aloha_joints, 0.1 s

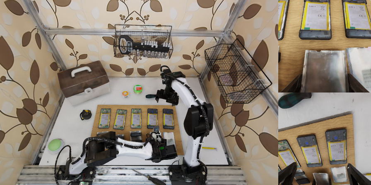R joints 14 114 105 -78 -1 29, 376 -204 147, 5 3 -100, -26 -97 -4, 88. L joints -82 127 90 -37 -42 -74, 174 -140 38, 68 -9 -73, -7 -100 7, 71. Camera -123 -33 894, 61 0 -79, 0 -100 1
[-1.425, 2.222, 1.563, -0.647, -0.729, -1.288, 0.78, 0.249, 1.982, 1.839, -1.368, -0.009, 0.513, 0.97]

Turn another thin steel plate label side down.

[-1.425, 2.242, 1.559, -0.696, -0.766, -1.290, 0.72, 0.244, 1.995, 1.851, -1.399, -0.016, 0.517, 0.97]
